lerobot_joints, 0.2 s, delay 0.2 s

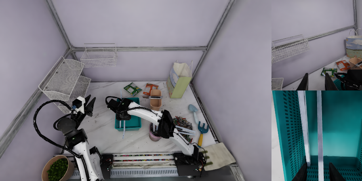R joints 62 139 134 -74 12 59, 264 138 103, 24 8 -97, 5 -100 -7, 37. L joints 34 34 30 25 58 -4, 249 294 374, 88 -44 18, -39 -89 -23, 24. Camera -127 53 877, 65 -1 -76, -2 -100 0
{"right_j1.pos": 62.2, "right_j2.pos": 139.1, "right_j3.pos": 134.4, "right_j4.pos": -73.9, "right_j5.pos": 11.6, "right_j6.pos": 58.8, "right_grip.pos": 39, "left_j1.pos": 34.0, "left_j2.pos": 33.7, "left_j3.pos": 30.1, "left_j4.pos": 24.5, "left_j5.pos": 57.9, "left_j6.pos": -4.3, "left_grip.pos": 25}

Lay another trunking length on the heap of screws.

{"right_j1.pos": 61.7, "right_j2.pos": 139.8, "right_j3.pos": 128.7, "right_j4.pos": -67.8, "right_j5.pos": 12.0, "right_j6.pos": 57.4, "right_grip.pos": 41, "left_j1.pos": 34.0, "left_j2.pos": 33.7, "left_j3.pos": 30.1, "left_j4.pos": 24.5, "left_j5.pos": 57.9, "left_j6.pos": -4.3, "left_grip.pos": 27}
